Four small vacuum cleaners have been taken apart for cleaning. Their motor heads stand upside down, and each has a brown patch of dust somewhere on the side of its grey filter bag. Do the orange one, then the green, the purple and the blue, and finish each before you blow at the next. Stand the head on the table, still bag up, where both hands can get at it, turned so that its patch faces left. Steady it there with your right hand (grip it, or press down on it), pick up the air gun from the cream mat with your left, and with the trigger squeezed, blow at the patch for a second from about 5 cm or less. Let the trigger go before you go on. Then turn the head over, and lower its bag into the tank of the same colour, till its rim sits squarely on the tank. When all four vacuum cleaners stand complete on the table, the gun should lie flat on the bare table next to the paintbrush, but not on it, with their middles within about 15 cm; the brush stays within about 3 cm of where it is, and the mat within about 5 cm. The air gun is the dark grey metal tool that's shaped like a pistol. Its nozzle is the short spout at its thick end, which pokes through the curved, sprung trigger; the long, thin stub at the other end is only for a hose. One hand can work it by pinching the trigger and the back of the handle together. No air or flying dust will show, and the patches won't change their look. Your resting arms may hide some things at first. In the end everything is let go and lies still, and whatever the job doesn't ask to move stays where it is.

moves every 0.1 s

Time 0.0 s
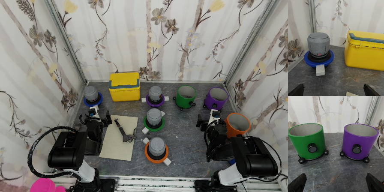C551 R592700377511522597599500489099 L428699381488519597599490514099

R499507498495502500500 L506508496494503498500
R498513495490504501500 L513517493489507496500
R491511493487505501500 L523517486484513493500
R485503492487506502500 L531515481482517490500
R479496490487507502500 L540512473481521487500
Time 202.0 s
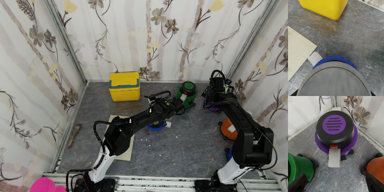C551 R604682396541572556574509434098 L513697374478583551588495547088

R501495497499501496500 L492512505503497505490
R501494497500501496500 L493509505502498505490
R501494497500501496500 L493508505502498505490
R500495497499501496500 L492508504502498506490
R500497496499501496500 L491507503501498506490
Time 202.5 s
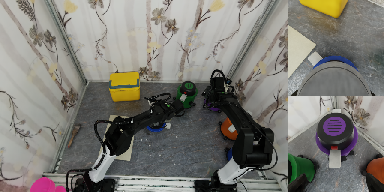C551 R604681397542571557574510434098 L513700374477583550588496547088

R500498496498501496500 L491506503501498506490
R500498496498500497500 L491504503502498505490
R500499497498500498500 L491502503502498505490
R500499497 L491501503502499505490
L491501503502498505490
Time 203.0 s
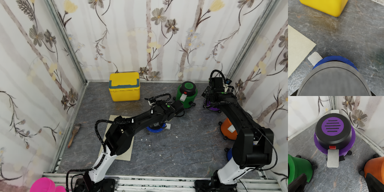C551 R604681396544570556574507433098 L513701374477583550588496547088

L491501503502498505490
L491501503502498505490
R500498501 L492501503502499505490
R500498502 L494501503501499504490
R500498502 L495500502
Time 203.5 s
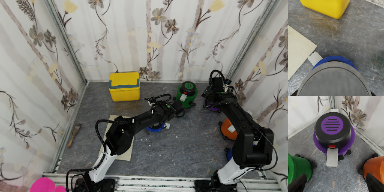C551 R604681395544571555574506433098 L512701375474582551588497548088

R500498502 L496500501
L497500500
L498499500
hold
hold
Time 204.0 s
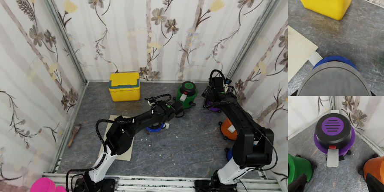C551 R604680395544571555574506433098 L511701375473581551587498549088

hold
hold
hold
L502500499
L502500499
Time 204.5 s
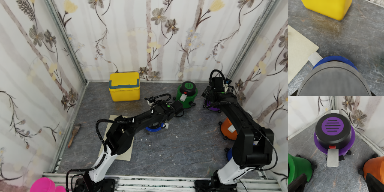C551 R604680395544571555574506433098 L511701375472581551587499549088

L502500499500501499514
L502500499500501499512
L502500500500501499511
L502500499
R486501499497489499500 L502500499
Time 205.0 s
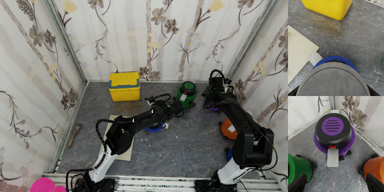C551 R604680396544571555574506434098 L511701375472581551587499549098

R472501498494478499500 L502500499
R449499493491461498500 L500495496499500500500
R431499486488448498500 L497490493498500502500
R420503479486440497500 L496476489497500503500
R416508475485436496500 L497463486498500503500
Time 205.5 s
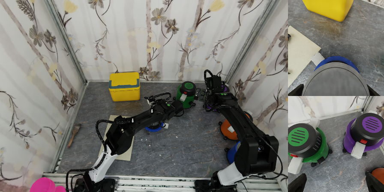C551 R584675394515574566598500478098 L510697375471581551587500549098

R415513472485434496500 L506454486497503499500
R415512470486433496500 L512453485496507496500
R416506470489432497500 L500464480492513494500
R415504470491431498500 L485478475488517495500
R416511468490431498500 L470488471485522494500
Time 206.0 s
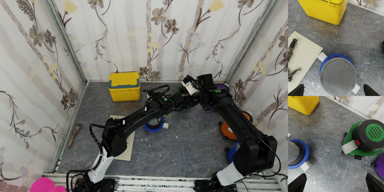C551 R556672387474579555587495548098 L510683371479584550591498542098

R418516464489432498500 L469483476487524488500
R420517463491433499500 L467483477489527483500
R422516462493434501500 L469487475490531481500
R430524471495446502500 L468492470490536480500
R437533480497457503500 L468493467491539478500
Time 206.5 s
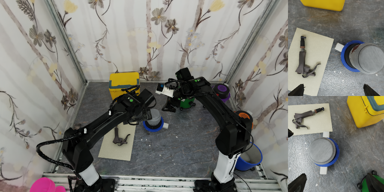C551 R525673381446582520526493596098 L488679360501593537598492518098

R460540481494473502500 L464494465494540476500
R479541481491485501500 L462494463497540475500
R492528484492493501500 L466495467500534477500
R496521487492496501500 L472495473502529479500
R498515490493497501500 L486497481502522484500
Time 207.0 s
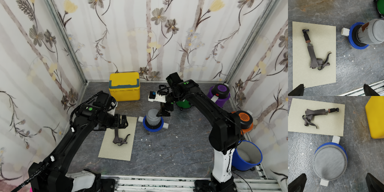C551 R515682377443582507504494600098 L462679348534590526594468489098

R498513491493498501500 L493498486502516487500
R498514490492498501500 L504497490502512490500
R498514490492498501500 L509496492502510492500
R499514491493498500500 L510495495502507493500
R500513492494499499500 L510495496501505494500
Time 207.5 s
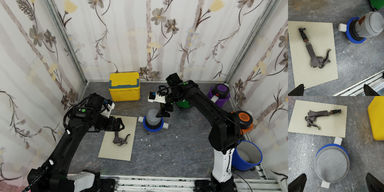C551 R514684376442581504502497600098 L460679346541588523591463480098

R501510494495500499500 L509495497501504494500
R501505496497500499500 L508496497501503495500
L507496497501502495500
L505497499500501497500
L503498500
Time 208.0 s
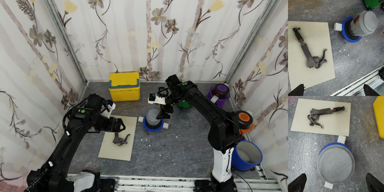C551 R515686375443582500502501600098 L462678345545586522589459477098

L502499502
L501500502
L500500502
L500500502
L500500502
L500500502
L500500502
L500500502
hold
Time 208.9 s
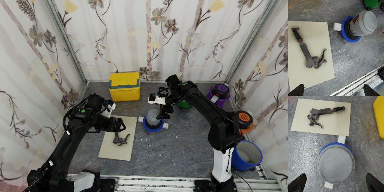C551 R515686375443582500502501600098 L462679345546586522588459477098

hold
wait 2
R494505506503501501500 L495507505498495506500
R488511510505501502500 L490514510496491511500
R486527507503501502500 L487530516490486520500
R487542501500500500500 L487543520486484526500
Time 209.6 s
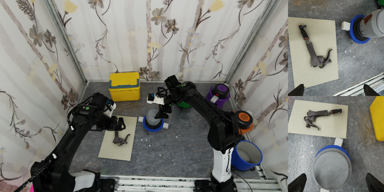C551 R512689376441581503502498600098 L461684348534592518594468486098

R490544498 L490553524484483529500
R492537499499500499500 L490558525485483529500
R495524501 L492555520491487522500
R496516501501501500500 L494550515495492516500
R498511500 L494537504498495510500
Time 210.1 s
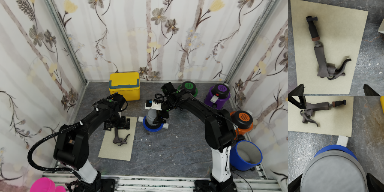C551 R510700375442581501502501600098 L461706356508600503600492501098

R498509499 L492530495497497507500
R499508498 L492520491497498505500
R500508497 L493512492497499504500
R501508497 L494508493497499504500
R501509497 L494508492497499504500
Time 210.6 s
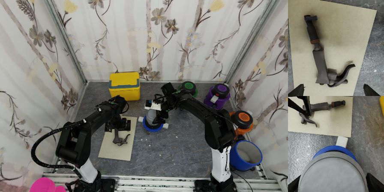C551 R510700376441581501502500600098 L461710357506600503600494502098

R501507498 L493507491496499504500
R500503499 L493507491496499504500
L494507491496499504500
L496505493497499503500
L497502495
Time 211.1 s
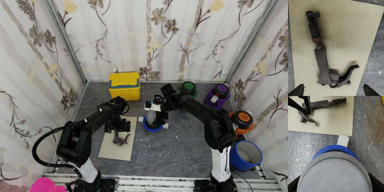C551 R510702375442582501502501600098 L459712356503600502600497503098

L499500496
L499500497
hold
hold
hold
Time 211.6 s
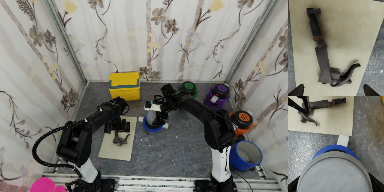C551 R510702375442582501503501600098 L459712355502600501600498504098

hold
hold
R500500500500500500472 L501505502502505499500
R500500500500500500472 L502510503504510498500
R501500501500500500483 L501521502504510498500
R501500501500500500483 L502528502504509498500
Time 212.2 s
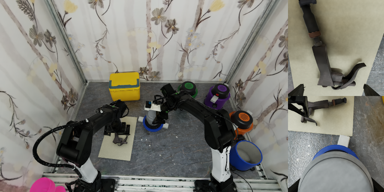C551 R510702375442582501502501600088 L458716353502600499600498500098

R500500501500500500483 L503527505504506498500
L503524509503504499500
R499490500501499501490 L504517513503503499500
R497479500502498503490 L504511514503503499500
R492455499506495507490 L504505512503503499500
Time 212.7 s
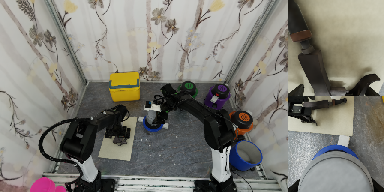C551 R510702374443582500502502600088 L458725352501600498600499497098

R487430498511491512490 L503502510503503499500
R486429474512481513490 L503499509503502499500
R486432448513472514490 L502499508503502499500
R488447421509465512490 L502499508503502499500
R491462406505462510490 L502499508503502499500
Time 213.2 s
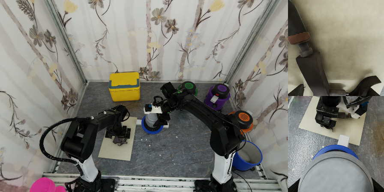C551 R508690361441580492479494598088 L458726353501600498600499496098

R495483413502466507490 L502499507503502499500
R498497425501471505490 L502499506
R501507452500481503490 L501499505
R502511474500489503490 L501499505
R502508490501495503490 L501499504
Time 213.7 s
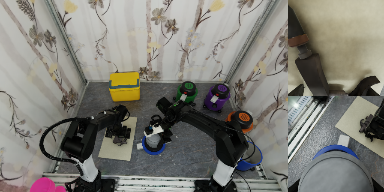C551 R510698337450582472453501588088 L458726353502600499600498494098

R501506496501497503490 L501499504
R499502500502498503490 L501499504
R498502500501499503490 L501499504
R498502500501499503490 L501499504
R498502500 L501499503
